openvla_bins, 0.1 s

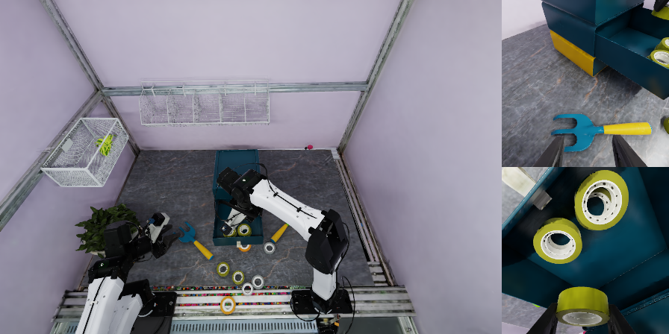R -16 169 803, 0 47 88, -77 -56 30, 47. L -282 234 787, 58 -18 79, 75 51 -43, 45. Camera 899, -1 -64 -77

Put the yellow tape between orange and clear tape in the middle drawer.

128 125 129 128 128 132 4 128 128 128 128 128 128 126
